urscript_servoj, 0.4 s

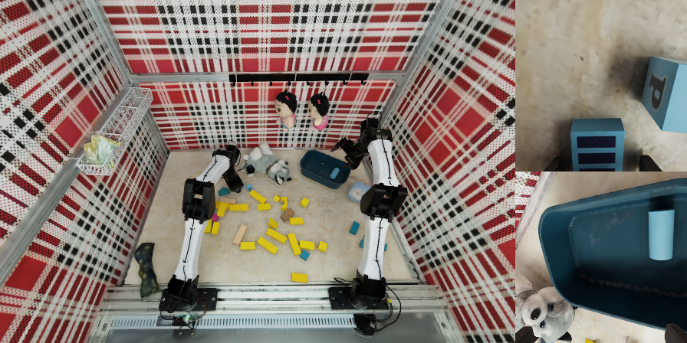R joints -9 141 151 -79 -24 39, 544 -327 167, 39 34 -86, -59 -62 -51, 86. L joints -14 144 127 -68 8 48, 487 162 15, 5 -14 -99, -89 -46 2, 49. Camera -119 52 888, 63 0 -78, 0 -100 -1
servoj([-0.1540, 2.4645, 2.6303, -1.3706, -0.4120, 0.6744]) # right
rq_move(14) # right
servoj([-0.2495, 2.5160, 2.2122, -1.1797, 0.1336, 0.8411]) # left
rq_move(117) # left

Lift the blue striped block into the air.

servoj([-0.2446, 2.2405, 2.1190, -1.4527, -1.2319, 0.7166]) # right
rq_move(12) # right
servoj([-0.2517, 2.5194, 2.2299, -1.1841, 0.1350, 0.8444]) # left
